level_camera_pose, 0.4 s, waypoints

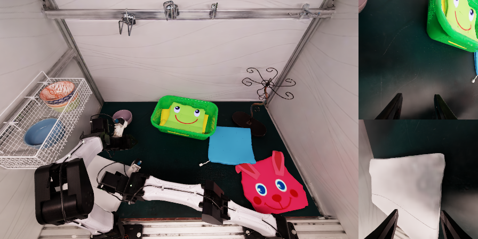R -252 720 237, -45 80 39, 78 56 -26, 68. L -237 688 427, 46 75 48, 88 -45 -15, 46. Camera 793, 0 77 64, 100 0 0
R437680309455580539578556474068 L441672357546575548588455485046

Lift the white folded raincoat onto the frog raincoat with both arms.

R437685307457581540578555471068 L441672357546575548588455485047
